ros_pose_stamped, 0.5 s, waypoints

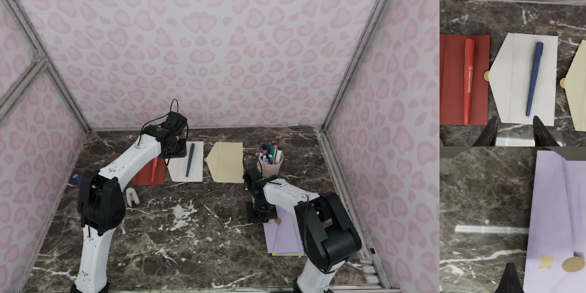R 266 -202 29, 1 -1 -100, 3 -100 1, 0. L 508 109 132, 48 3 -88, 7 -100 1, 40. Camera -106 -57 917, 63 -1 -78, -2 -100 0
right_pose: {position: {x: 0.2659, y: -0.2016, z: 0.0287}, orientation: {x: 1.000, y: 0.014, z: 0.006, w: 0.003}}
right_gripper: {position: 0.0000}
left_pose: {position: {x: 0.5082, y: 0.1094, z: 0.1321}, orientation: {x: -0.969, y: -0.037, z: -0.246, w: 0.005}}
left_gripper: {position: 0.0401}

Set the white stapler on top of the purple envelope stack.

right_pose: {position: {x: 0.2617, y: -0.2155, z: 0.0127}, orientation: {x: 1.000, y: 0.009, z: -0.011, w: 0.006}}
left_pose: {position: {x: 0.4593, y: 0.1703, z: 0.1221}, orientation: {x: -0.976, y: -0.101, z: -0.193, w: 0.019}}
left_gripper: {position: 0.0516}
